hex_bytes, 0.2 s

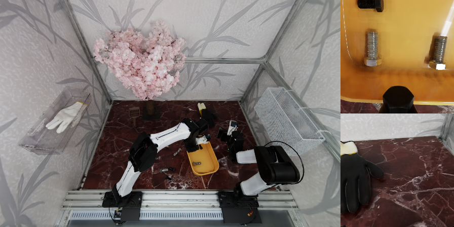R 386 778 502, 16 34 93, 99 -2 -17, 92. L 128 774 365, 13 99 2, 25 -2 -97, 13. Camera 880, 1 77 63, 100 -1 0

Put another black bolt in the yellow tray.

8008008008008008000008A18119507F67FF84BFFF
